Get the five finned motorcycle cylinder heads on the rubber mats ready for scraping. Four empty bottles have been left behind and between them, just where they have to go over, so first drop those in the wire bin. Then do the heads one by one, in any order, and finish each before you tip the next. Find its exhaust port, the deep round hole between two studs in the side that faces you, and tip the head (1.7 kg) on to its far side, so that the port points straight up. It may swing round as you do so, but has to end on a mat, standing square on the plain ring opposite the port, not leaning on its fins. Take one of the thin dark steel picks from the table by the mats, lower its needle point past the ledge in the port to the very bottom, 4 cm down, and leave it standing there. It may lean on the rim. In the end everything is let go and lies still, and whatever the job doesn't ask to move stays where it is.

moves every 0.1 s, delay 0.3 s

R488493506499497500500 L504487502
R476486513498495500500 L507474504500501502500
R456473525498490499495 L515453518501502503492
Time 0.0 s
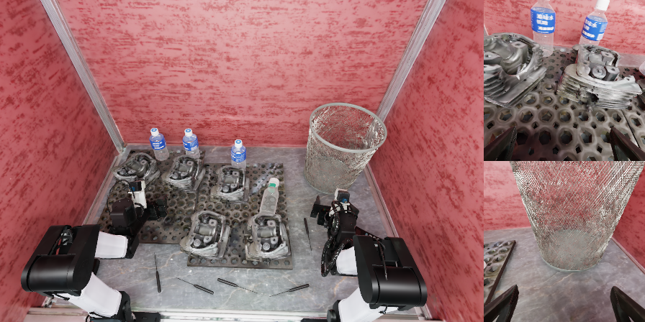C548 R577691378516521596599501483090 L417700388513536593599485492090

R444461535499488499495 L520438531502503505492
R437463538497487499493 L523445543499503506491
R436472536494487498500 L522459547496503507494
R436480535491487498494 L521476552493502507492
R435488536490487497500 L521487556492502507495
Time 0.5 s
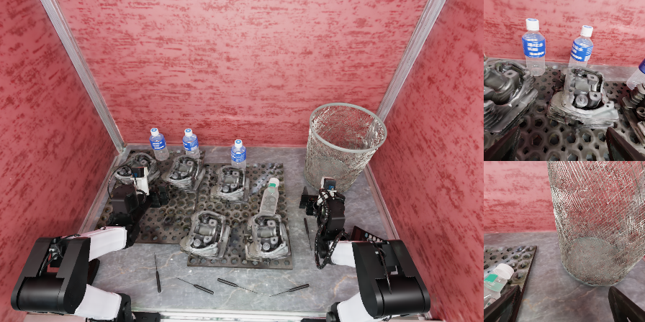C548 R559681388502521598600501498084 L424681397516530594599488487081

R434493536489486497494 L521493560493502507494
R432493536490485497500 L521493563495502507500
R430494536490484497494 L518496559496502506495
R427494536491483497495 L516500553497501506500
R432498532492483497494 L512504540497501505500
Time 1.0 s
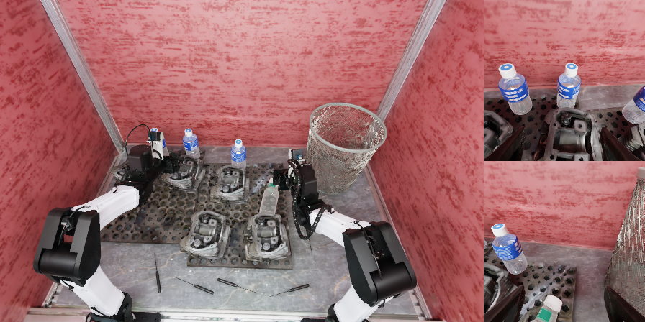C548 R535671403485527595599500515076 L433671420517534592599493484071

R438502527492484497500 L510505531497501504500
R452506519493487497500 L506504517498501503500
R462507514494489497500 L504502508499501503500
R476506507496493498500 L503500502
R486504503497495498500 L503499502
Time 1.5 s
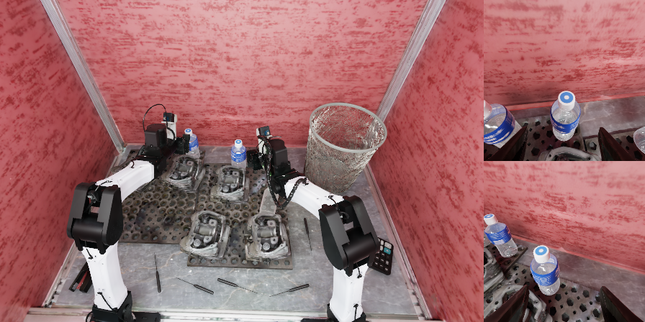C548 R509667419468534588594501534068 L439671439517537591598497483067

R492502500499497499500 L503498502
R493499500 L503498502
R493497501 L503498502
R493497501 L502499502
R494497502
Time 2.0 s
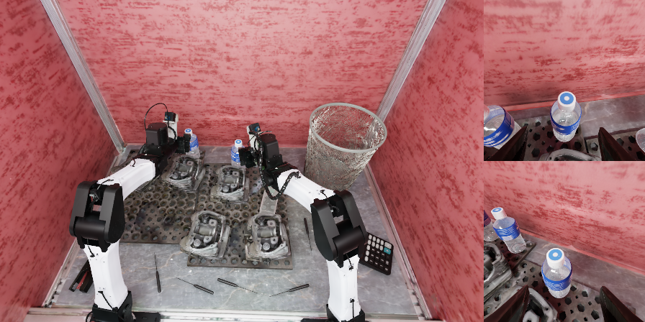C548 R504670421463539584592501539068 L439671440517538591598498482067

R495498501
R498499501
hold
hold
hold
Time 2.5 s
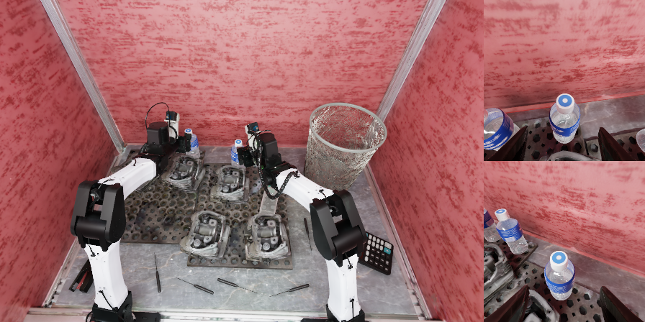C548 R502669422462539584591501541068 L440671440517538591598499482067

R494507508 L502508509
R488515515 L504516517
R481523525500499500500 L506524529
R478527530 L507527534
R482519528 L507517532
R487510524 L505507527
R492502516 L504498519
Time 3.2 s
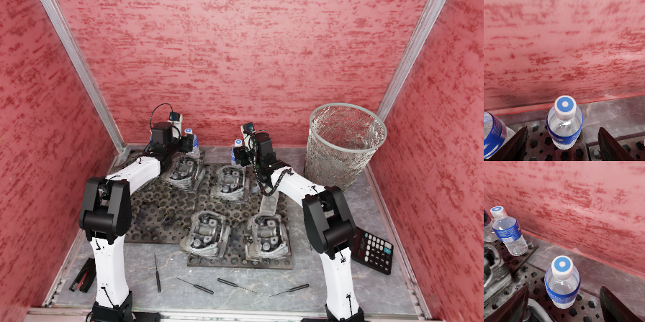C548 R497676429461540583591501542068 L441679448517540590598499482067

R495498513 L503496514
R498501507 L502500507
R500504503 L501504503
R502506500 L501505500
R502506500 L501504500
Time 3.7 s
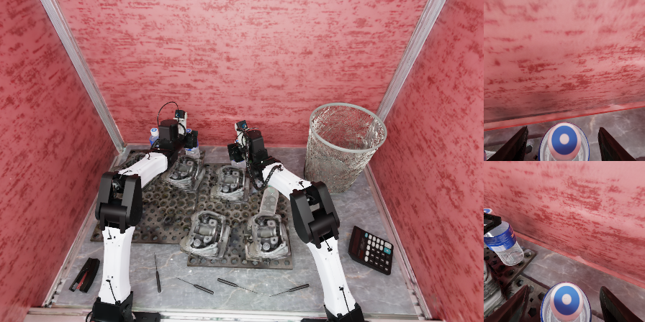C548 R492678436460537584590501543068 L443681456517537591598499482067

R502505500498500499460 L501503500499500500460
R502504500499500499460 L501502500499500499460
R501503500499500500466 L501502500499500499466
R501502500500500500485 L501502500499500499484
R501502500500500500486 L501502500500500500486
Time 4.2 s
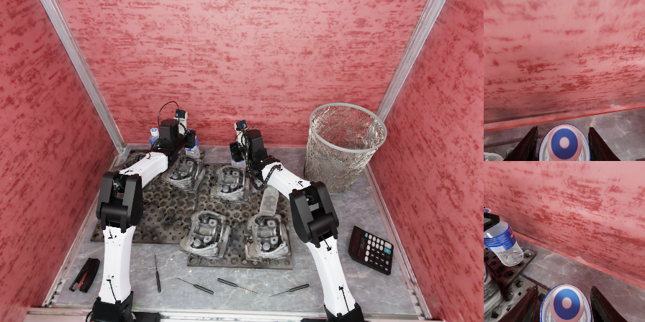C548 R492679436460538584590501543039 L443681456517537591598499482038

R501501500500500500486 L501502499500500500486
R501501500500500500486 L500502499500500500486
L500502499
hold
hold
hold
hold
L500502499
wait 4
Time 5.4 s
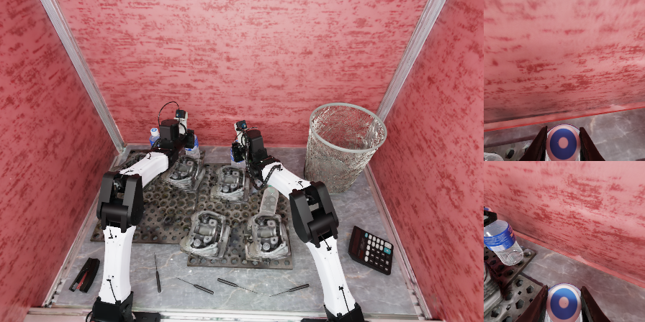C548 R492679436460538583590501543029 L443681457517537591598500482029

hold
R500486500 L500487500
R500471500 L500473500
R501445500 L501447499
R502420499501501500490 L501424499
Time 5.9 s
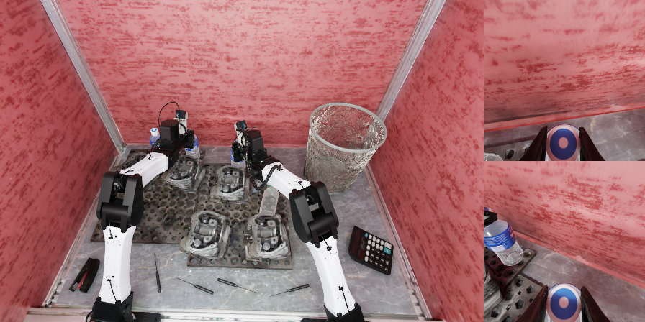C548 R492679436460538583590501543029 L443682457517537591598500482029

R517407495505506501490 L514410491502505499490
R533412488508512500490 L526410482502510499490
R551423481508517499490 L541426467499516500490
R563417481511522500490 L552432458499521501490
R569408481515524501490 L557435449500524501490
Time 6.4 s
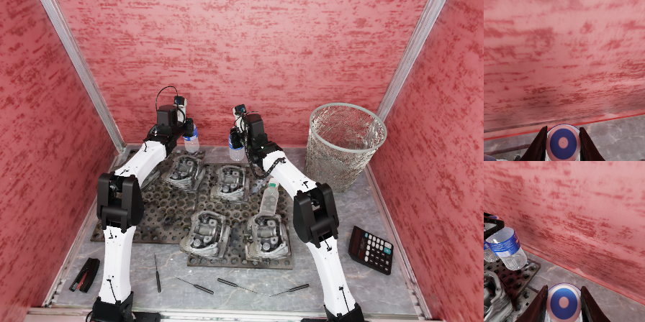C548 R493659437461536585591500541029 L446663457519538590598499480029

R570403481517525502490 L557433445502526500490
R569405479517525503490 L554435439504527500490
R569408478517525503490 L552437436505527499490
R569411477516525504490 L550442431506528499490
R570412476515526504490 L549452428505528499490
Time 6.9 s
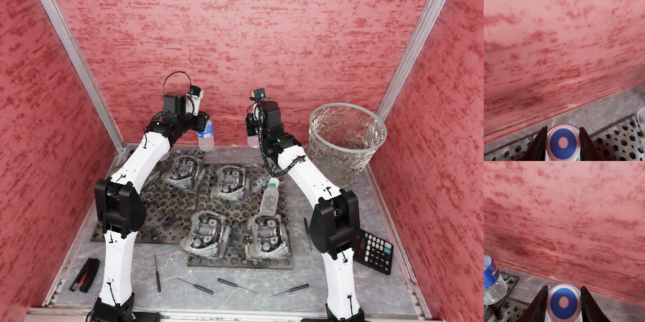C548 R511637432481527594598496521029 L466651444540544581590497457029

R574418476514523504490 L546465425504529499490
R579422475513520504490 L543472424504529498490
R588439477510514503490 L536480428505527497490
R592451481509509503490 L530481434506524497490
R589465483507504502490 L522479448508519496490
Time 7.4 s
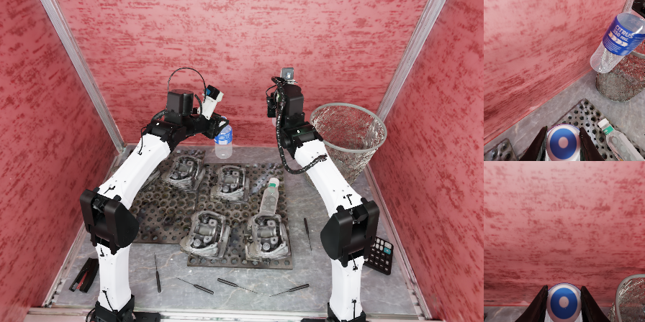C548 R536614429509512599600496491029 L488639416567543560568496427029

R580477486505500501490 L516476460510516495490
R563496489505497501490 L508473475510510495490
R551510490506495501490 L503471485510507495490
R538518489506494501490 L501469491509504496490
R529512489509494500490 L499469492509503496490
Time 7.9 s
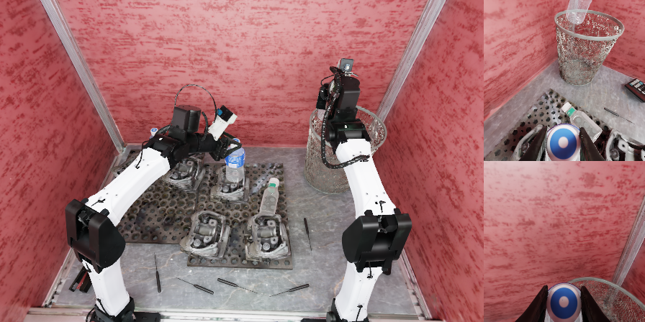C548 R575610427522510597598499478029 L497644397579544542550493414029

R518494489512495500490 L499470492508503496490
R513480488514496499490 L499470492508503496490
R504463488515497499490 L499473493507502497490
R500457487514498499490 L499481496505501498490
R498455487513499499540 L499490500503500499490
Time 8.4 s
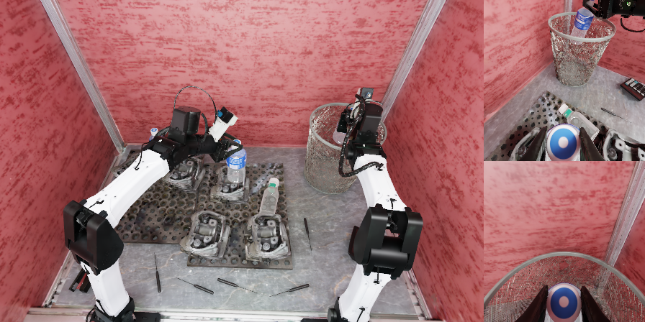C548 R590633427519518597598500481029 L498641396581541542548494412029

R498458487511500499540 L500497502
R499463487509500499540 L500499502
R499468487508500500524 L500499502
R500472489507500500517 L500499502
R500482493504501500505 L500501502
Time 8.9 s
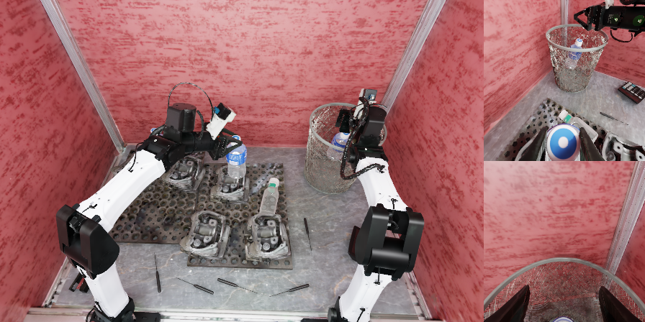C548 R591630427517511598599500483070 L498636395583537542546498411029

R501495498 L500502502
R502505502 L500504502
R502507503 L500504501
R501507503 L500504502
R501506503 L500504501
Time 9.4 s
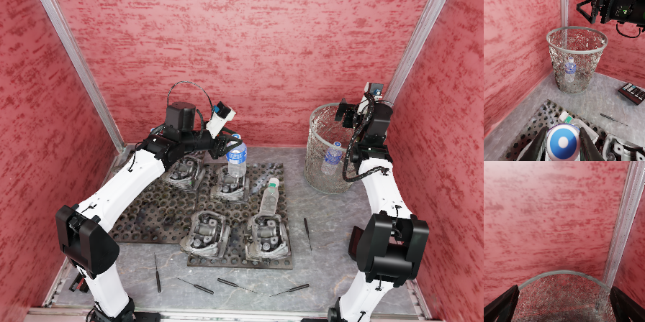C548 R590621423516503599599500484089 L498634395583536543546498411029

R501506503 L500504502
R501505503 L500504502
R501504503 L500504501
R501503503 L500504501
R501502502 L500504501
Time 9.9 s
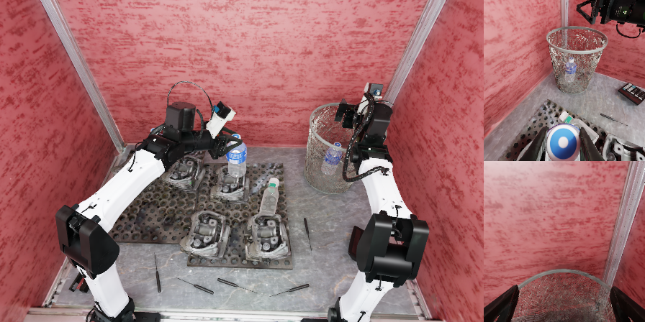C548 R590621423516504599599501484089 L498634395583536543546499411029

R501502502 L500503501
L500503501
L500503501
L500503501
L500503501
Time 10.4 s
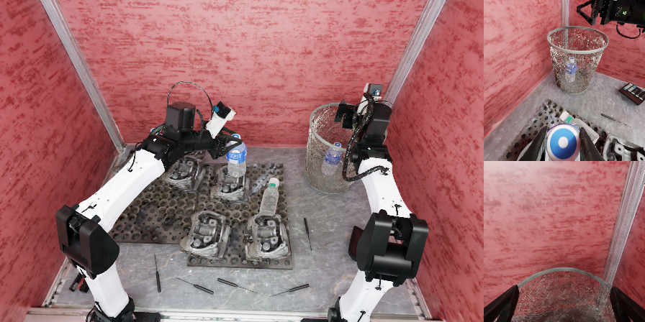C548 R590622424517505598599501483089 L498634395583536543547499412029

L500502500
hold
hold
hold
R487498493501493500500
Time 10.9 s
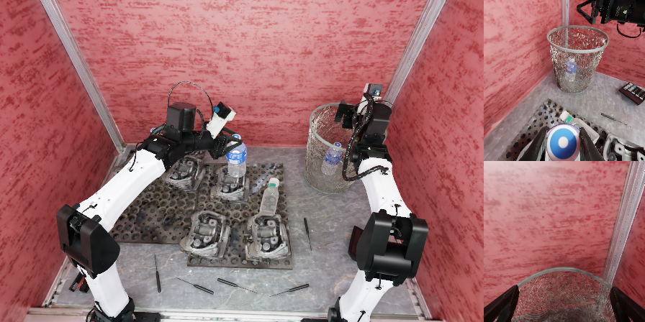C548 R590623424517505598599501483089 L498635395583537543547498412029

R474497487501487500500
R453500475501476500500
R435500463501468500500
R423499455504462500500
R416498453506459500500
R416507454506458500500
R418515455504458500500
R421521454504459500500
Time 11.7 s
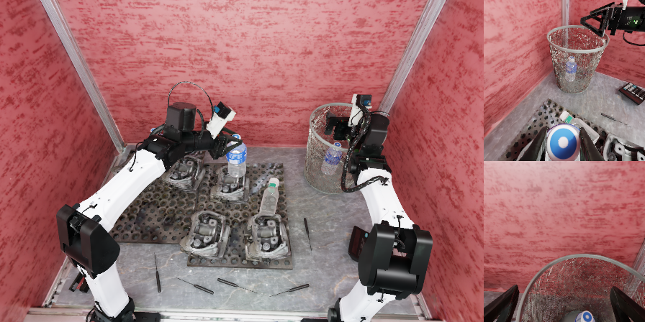C548 R575628416490509599599502510089 L498635395583537543547498412029

R422522453504460500500
R425523451505461501500
R428523451506461501500
R432527451506463501500
R435533453506464501500
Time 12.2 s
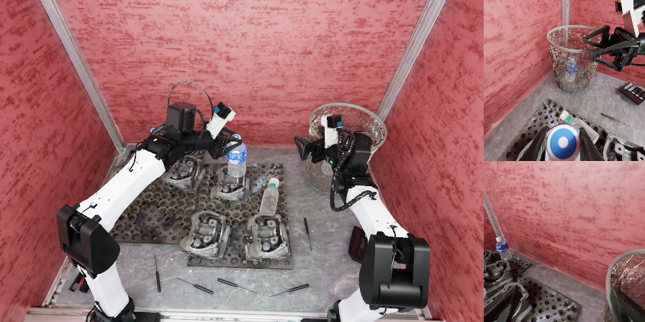C548 R544641401442508581581506558089 L498635395582537543547498412029

R443540460504468501500
R451543464502472500500
R464533470502478500500
R472523473503482500500
R483512480503488501500
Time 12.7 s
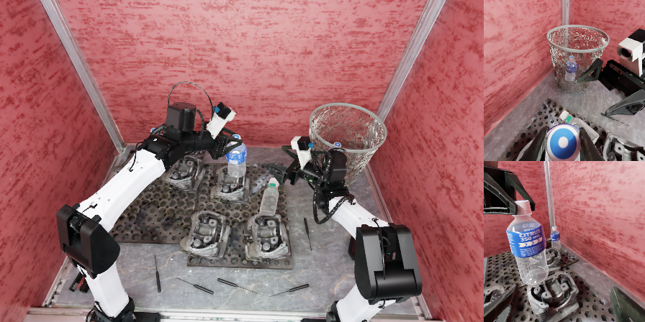C548 R523652389416505554554505584089 L498635395582537543547498412029

R490509485502492500500
R494507488500495500500
R496508489499496500500
R496509490499496500500
R496509490498497500500
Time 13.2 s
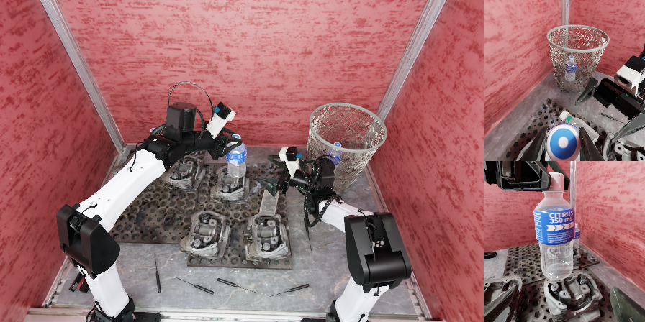C548 R515658384409503541541502591089 L498635395582537543547498412029

R496509492498497499500
R497505495
R499502498
hold
hold
